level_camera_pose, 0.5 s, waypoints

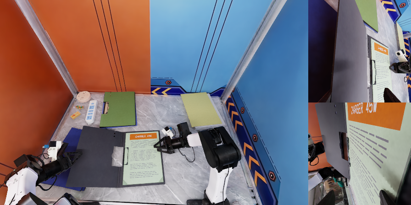R 29 796 342, -94 34 -9, 34 94 3, 55. L -371 713 262, 53 50 68, 65 -76 4, 59. Camera 835, 1 76 65, 100 -1 0
R507699336406534491534594503055 L407678316553550568565424504059

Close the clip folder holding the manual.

R507694336406534492533594503056 L418661317553550568564423506060
